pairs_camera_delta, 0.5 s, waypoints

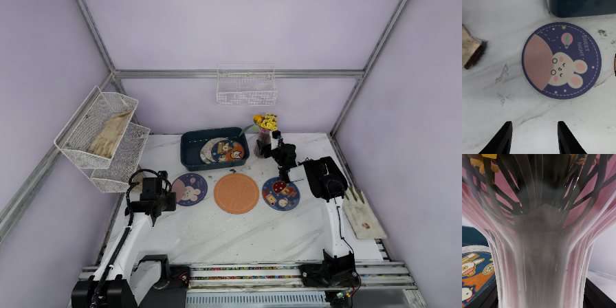R 174 -73 1046, -43 -67 60, 90 -33 28, 75. L -255 185 834, -1 9 100, 100 -1 1, 43. Camera 877, 0 -64 -77

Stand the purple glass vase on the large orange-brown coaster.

R: position x=+1 y=-17 z=-22 rotation rx=-0.3 ry=+0.1 rz=-0.2 grip=-6 | L: position x=+1 y=+0 z=+0 rotation rx=+0.0 ry=+0.0 rz=-0.1 grip=-1
